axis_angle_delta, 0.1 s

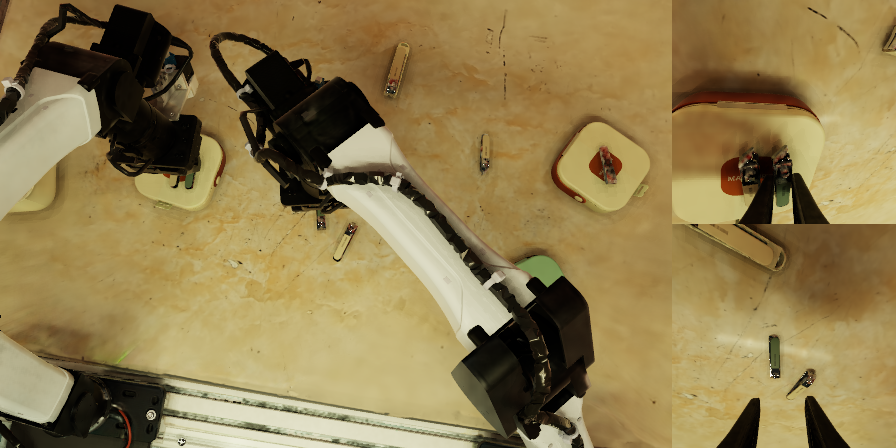R 311 38 82, 0 0 -100, 21 -98 0, 32. L 330 231 49, -3 -21 -98, 2 -98 21, 12. Camera 150 0 767, 18 3 -98, 16 -99 0

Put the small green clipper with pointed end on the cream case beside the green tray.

right position: -0.6 0.5 -1.5; rotation: -0.63 0.64 0.44 1.1; gripper: 3.2
left position: 0.2 -0.4 -0.2; rotation: -0.89 -0.37 -0.26 2.4; gripper: 0.0
